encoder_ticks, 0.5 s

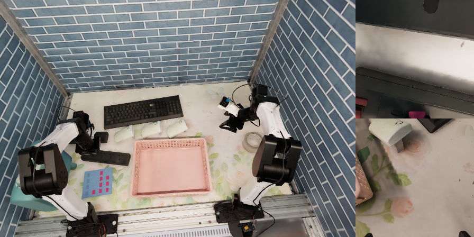R joints -17 97 79 -60 -40 -72, 361 -297 161, 33 58 -75, 87 -50 0, 73. L joints 5 102 68 -55 0 0, 312 333 42, 1 0 -100, 9 -100 0, 11. Camera -119 -46 904, 57 -4 -82, -9 -100 -1
1859,3148,2952,1364,1589,1227,73,2104,3209,2818,1423,2050,2043,11

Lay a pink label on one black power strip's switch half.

1859,3148,2952,1364,1589,1227,73,2106,3205,2814,1410,2049,2039,24
